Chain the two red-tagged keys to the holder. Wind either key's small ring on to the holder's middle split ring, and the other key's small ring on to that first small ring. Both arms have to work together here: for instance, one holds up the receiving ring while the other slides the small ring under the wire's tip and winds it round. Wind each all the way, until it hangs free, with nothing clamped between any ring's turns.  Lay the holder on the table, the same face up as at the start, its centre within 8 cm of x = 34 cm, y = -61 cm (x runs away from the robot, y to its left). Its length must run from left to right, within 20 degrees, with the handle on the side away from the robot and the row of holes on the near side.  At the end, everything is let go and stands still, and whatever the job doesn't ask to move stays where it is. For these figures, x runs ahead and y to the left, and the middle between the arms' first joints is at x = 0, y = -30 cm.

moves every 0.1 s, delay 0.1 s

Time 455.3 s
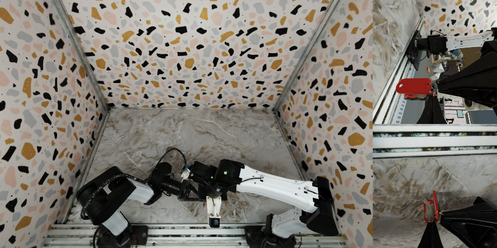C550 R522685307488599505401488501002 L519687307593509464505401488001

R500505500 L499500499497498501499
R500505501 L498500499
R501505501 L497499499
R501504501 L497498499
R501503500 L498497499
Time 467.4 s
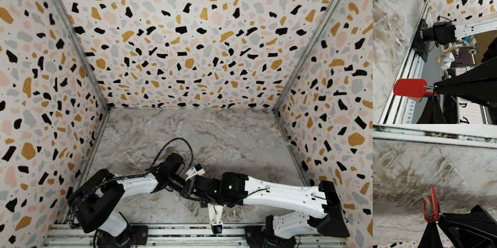C550 R522686308486596525401488490002 L520688306585523452509405471002

L500499502
L500500501
L500501501
hold
hold
hold
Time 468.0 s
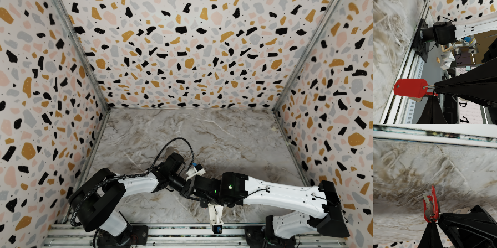C550 R523686308487596525401489490002 L520688306585523452509405471002

hold
hold
hold
hold
hold
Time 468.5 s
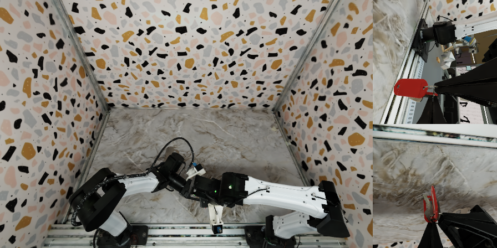C550 R523686308487596525401489490002 L520688306585523452509405471002

hold
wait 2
L499500502
L499501502
L499501502
L500502502
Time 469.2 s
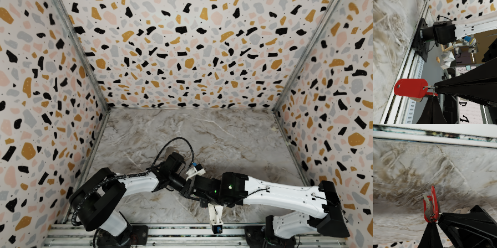C550 R523686308487596525401489490002 L520688306584523451509405471002

L500502502
L500502502
L500502502
L500502502
L500502502
L500502502
L500501502
L500501502
L500501502
L500501501
L500501501
L500501501
L500501501
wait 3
L500502501
L499502501
L499503501
L499503501
L499504501
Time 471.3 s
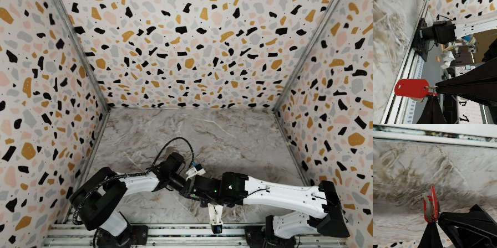C550 R522686308486596525401488490002 L520688306584522451508405471002

L499505502
L499505502
L499505502
L499505502
L499505501
L499505501
L499504501
L499504502
L499505501
L499504501
L499504501
L499504501
L499504501
L499504501
L499503501
L499503501
L499502501
L499501500
L498500500
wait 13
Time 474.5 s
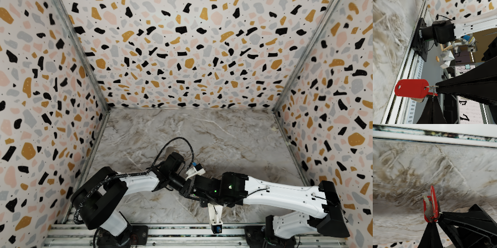C550 R522686308486596525401488490002 L520688307584522451508405471002

L498498499
L498498499
L499498498
L499498497
R500499503 L500500494498503500499
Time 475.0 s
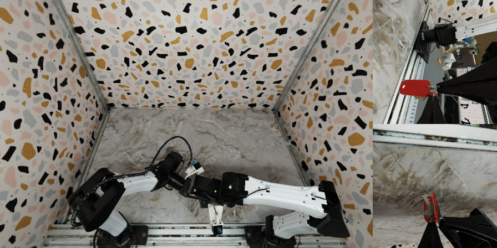C550 R522687306486597522401488489002 L519688308586524455510405469002

R501498506503501500500 L500499492497504500499
R501498506503501500500 L500499492497504500499
R501499506503501500500 L500499492497504500499
R501499506503501500500 L500499493497503499499
R501499505503501500500 L500498494497503499499
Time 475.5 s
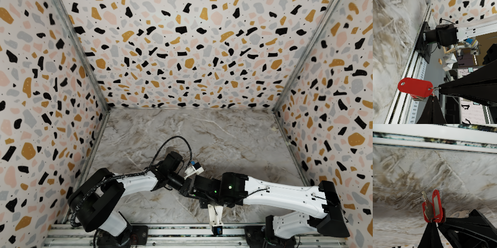C550 R522687306485596522401488489002 L519688308586524454511405469002

R501499504 L500498494497503499499
R501499504 L500498495498503499499
R501499504 L500499496498502499499
R501499504 L500499496498502499499
R501499504 L500499496
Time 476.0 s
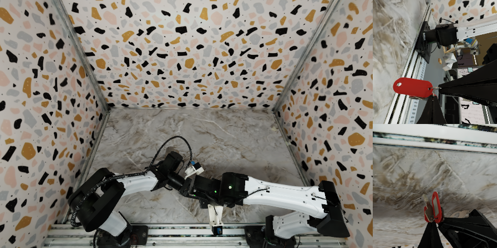C550 R522687306486596522401488489002 L519688308585524454510405470002

R501499504 L500499497
R500499504 L500499497
R500499503 L500499497
hold
R500502498
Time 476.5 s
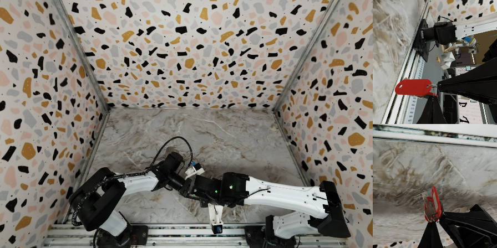C550 R522686308485595526401487490002 L519688307585523452509405472002

R502503496497500499500 L499500502
R502504495497500498500 L499500502
R502503494497499498500
R502503496497500498500
R503503496497500498500
R502503497
R501502497
R501502498
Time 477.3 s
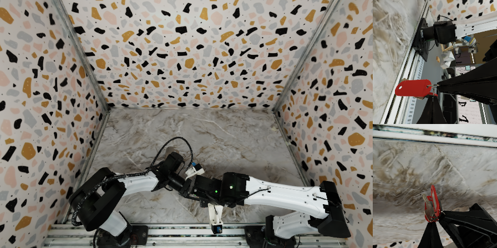C550 R522686307485596525401487489002 L519688307584523451509404472002

hold
hold
hold
hold
hold
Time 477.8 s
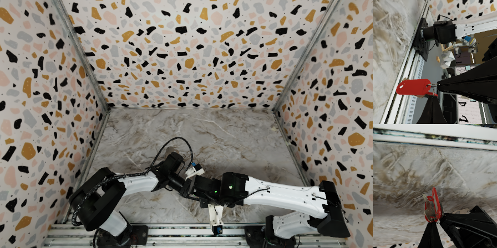C550 R523686307486596524401488489002 L519688306584523451509404472002

hold
R499499502
hold
L500499500
L500499500
L500498500
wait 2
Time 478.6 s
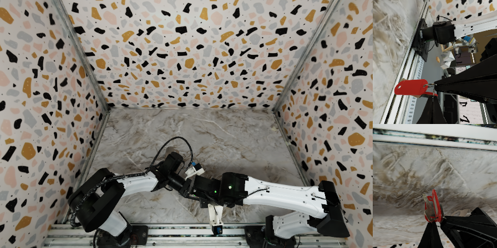C550 R523687307486596524401489490002 L519687307585522452509405471002

hold
hold
hold
hold
hold
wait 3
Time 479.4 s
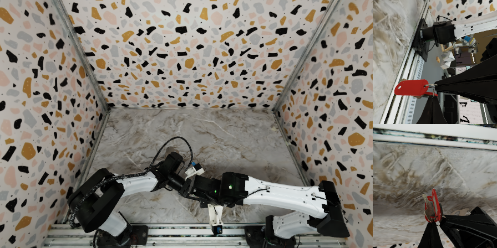C550 R522686307486596524401488490002 L519687307585523452509405471002

L501499500
L501498499
L501498499
L501498499
L502498500
L503499500
L502499500
L502499501
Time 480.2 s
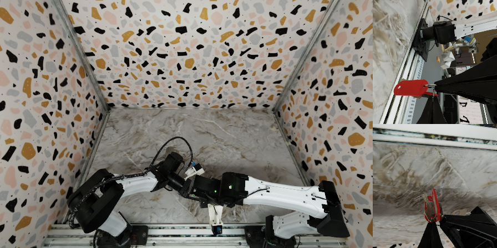C550 R522686307486596524401488490002 L519687306585523452509405471002

L502499501
L502499501
L502499501
L501499501
L501499501
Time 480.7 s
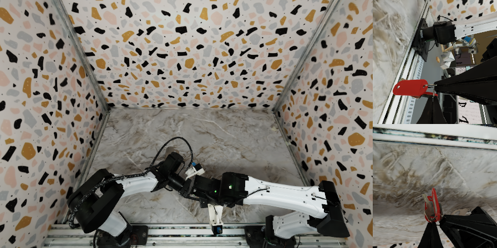C550 R522686307486596524401489490002 L519687306585523452510405472002

hold
hold
hold
L500500501
L501500502
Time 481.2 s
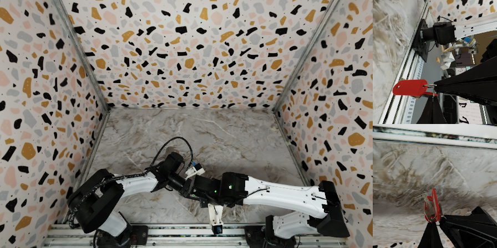C550 R523686307486596525401489490002 L519687306585523452510405472002

hold
hold
hold
hold
hold
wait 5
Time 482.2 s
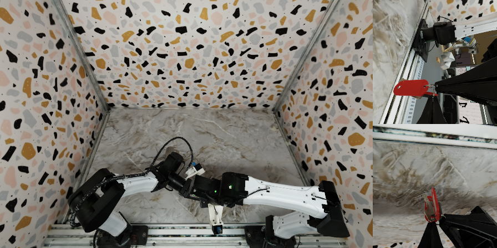C550 R523686307487596525401489490002 L519688307585523452510405471002

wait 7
L500500500
L499500500
L499501500
hold
L499502500
L499502500
L499503500
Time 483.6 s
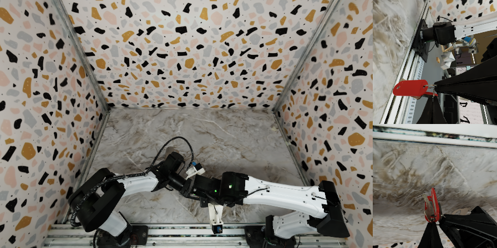C550 R523686308487596525401489490002 L520687307585523452509405471002

L499503500
L499503500
L499502501
L499502501
L499502501
L499502501
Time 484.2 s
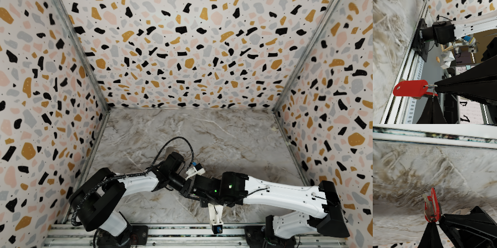C550 R523686308487596524401489490002 L520688306584522451508405471002

L499502501
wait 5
L500502501
L499503501
L499504501
L499504501
L500504501
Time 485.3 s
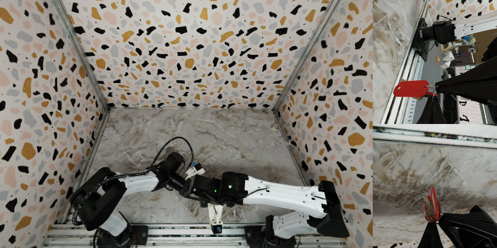C550 R522686308486596524401488490002 L519688307584522451508405471002

L500504501
L500504501
L500503501
L500503501
L500503501
L500503501
L500503501
L500503501
L500503501
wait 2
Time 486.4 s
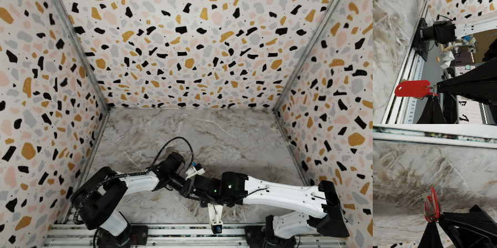C550 R522686308486596524401488490002 L519688307584522451508405471002

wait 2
L500502501
L499502501
L499503501
L499503501
L499503501
L498504501
L498504501
L498505501
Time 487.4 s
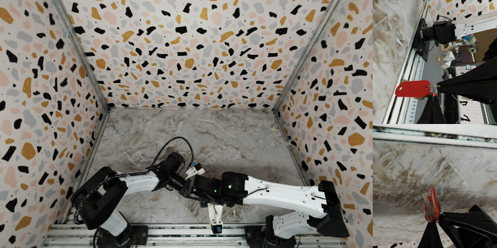C550 R522686308486596525401488490002 L519688307584522451507405470002

L498505501
L498505501
L499505500498499503499
L499505500498499503499
L499505500498499503499
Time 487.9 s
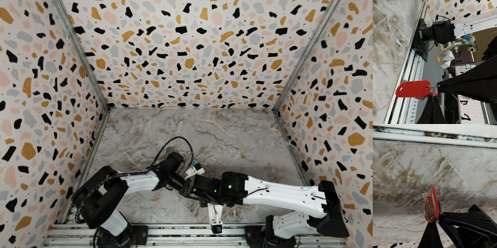C550 R522686308486596525401488490002 L519689307584521451506405470001

L499504500498499503499
L499504500498499503499
L499504500498499503499
L499504500498499503499
L499504500498499503499
L499504500498499503499
L499504500498499503499
R501499499 L499505500498499503499
R501498498 L499505500498499503499
R501497498 L499505501498499503499
R501496498 L499506501498499503499
R502496498 L499506501498499503500
R502496498 L499506501498499503499
R502496498 L499506501498499503499
R501496498 L499506501498499503499
R501496498 L499505501498499503499
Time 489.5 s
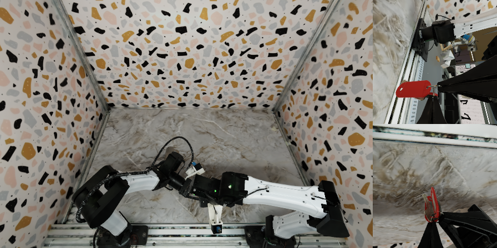C550 R522686308486596525401488490002 L519689307584521450505405470001

R501496498 L499505501498498503499
R501496498 L499505501498498503499
R501496499 L499505501498498503499
R500496499 L499506501498498504499
R500497499 L499506501498498504500
R500498499 L499507501498498504500
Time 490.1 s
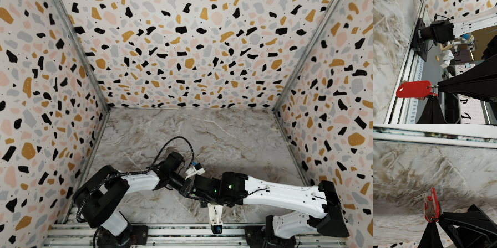C550 R522686307486596525401488490002 L519688307584520450504405470001

L499507501498498504500
L499507502498497505500
R500498500497499500500 L499507502498497505500
R501497500494499500500 L499508502498497505500
R501496500490498500500 L499508502498497505500
R501496500488498499500 L499509502498497506500
R500499499490498499500 L498511502497496507500
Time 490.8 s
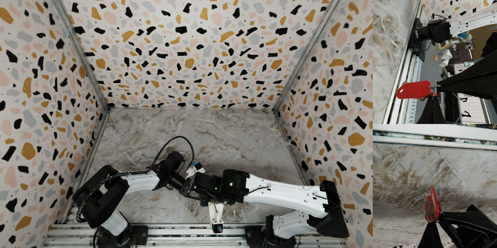C550 R523684307486597520401487491002 L519687307584518448501405469001

R499501498494498499500 L497514501497496508500
R499502498496498500500 L497515501497496508500
R498502499496498500500 L497515501496496508500
R498503499496499500500 L497515501496496508500
R498502498497499500500 L497514501496496508500
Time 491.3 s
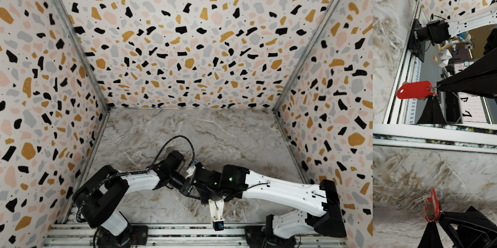C550 R523684307486598515401488491002 L520686307584518448500405468001

R498502498 L497515501496496508500
R498502499 L497514501497496508500
R498502499 L497514501497496508500
R499502499 L497514501497496508500
L498513501497496507500
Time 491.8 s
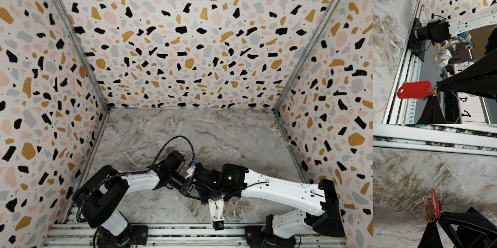C550 R523684307486598513401488490002 L519687307584518448501405469001

L498513502498496507500
L498513502498496507500
R500501500497502499500 L498513502498497507500
R500501500494504499500 L498513503498498506500
R500500500492506499500 L498513503498500506500
R500499501491507500500 L499511504498501505500
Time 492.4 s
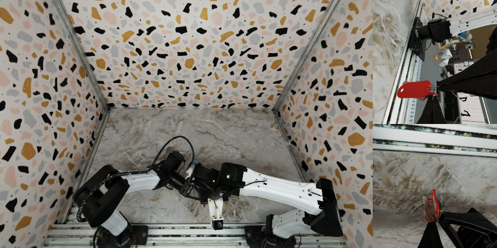C550 R523685307487599510401488492002 L519687307583518448502405470001

R499497500490508500500 L499510503499501504500
R499497498490508501500 L498510502499502504500
R498497497489509501500 L498510501499502504499
R498497497489509502500 L498510501499502504500
R497496497491507502500 L497510500499501505500
